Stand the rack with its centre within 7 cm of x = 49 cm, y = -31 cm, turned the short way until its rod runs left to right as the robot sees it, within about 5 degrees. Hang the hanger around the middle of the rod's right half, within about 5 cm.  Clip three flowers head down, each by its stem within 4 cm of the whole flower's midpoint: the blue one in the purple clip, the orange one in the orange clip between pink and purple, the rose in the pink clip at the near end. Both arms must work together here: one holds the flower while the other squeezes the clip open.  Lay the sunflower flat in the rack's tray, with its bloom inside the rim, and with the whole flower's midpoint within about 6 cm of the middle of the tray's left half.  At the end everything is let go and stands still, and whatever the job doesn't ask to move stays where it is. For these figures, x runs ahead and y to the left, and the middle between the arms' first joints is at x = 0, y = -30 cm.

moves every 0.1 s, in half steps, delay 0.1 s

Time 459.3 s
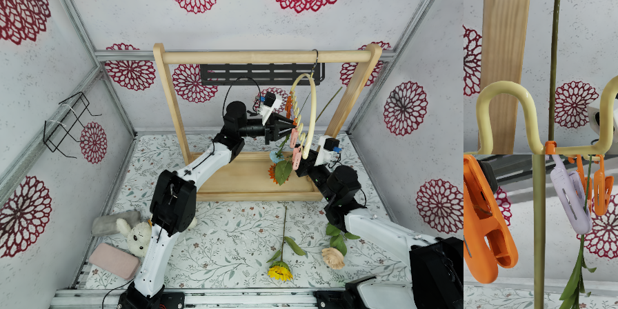C550 R557628369458489590585529543003 L552611372599487495493489401019

R513488511507502508500 L506486503495492459500
R514488512507504508500 L503486505494490455500
R513488511507502508500 L501486506495490459500
R509486507507502505500 L498486504495492473500
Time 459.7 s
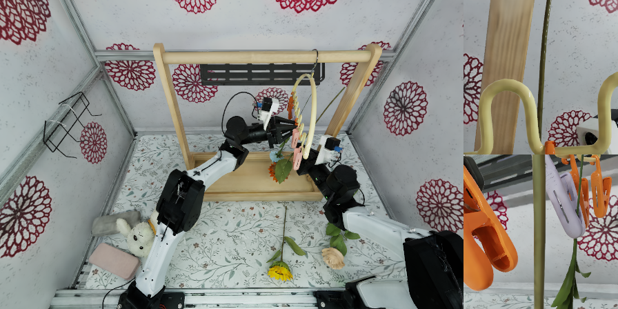C550 R559629371459488591585531542003 L554610372595468499495488401019

R508484502506502503500 L495488503497496483500
R507482500506502503500 L495490503497496490500
R507484500506502503500 L496492505498496492500
R506484499505502501500 L499498505497496495500
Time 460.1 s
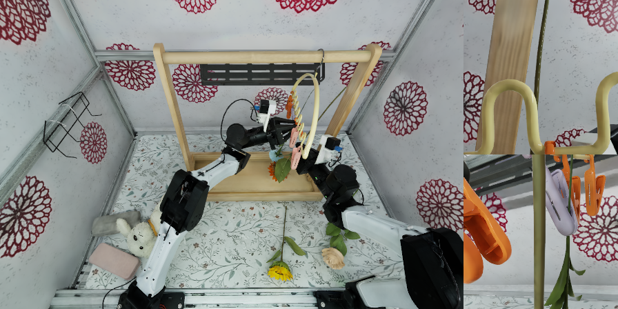C550 R559629371460487590585532543003 L553609372593462500495487401019

R507486500 L500500504
R504490500 L502504503
R504492500 L504504502
R502492499 L503506501
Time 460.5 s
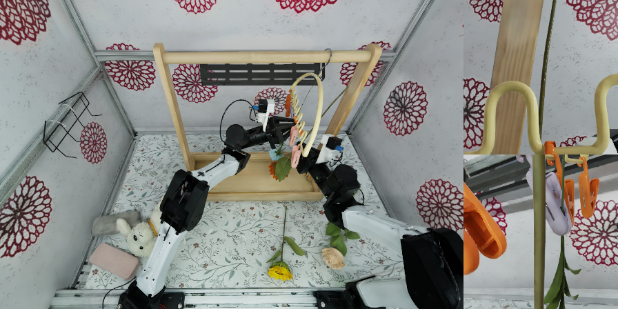C550 R559628371460486591585532542003 L553608372592460502497487401019

R502494499 L503506501
R502494499 L502506499
R502494499 L502506499
R502494499 L502504499
R500496500 L502504499
R502496499 L502504499
L502504499
L502504499
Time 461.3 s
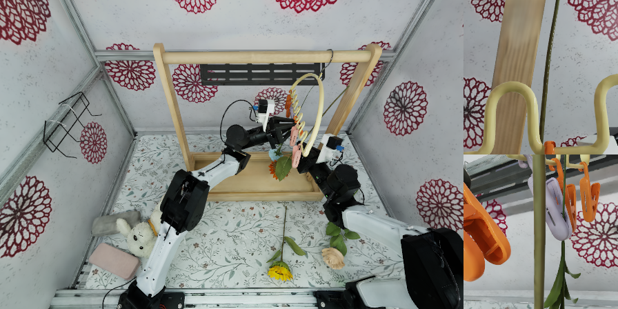C550 R560627371460485591585532542003 L553608373592460502497487401019

L502504499
L502504499
R497504499
R496508500
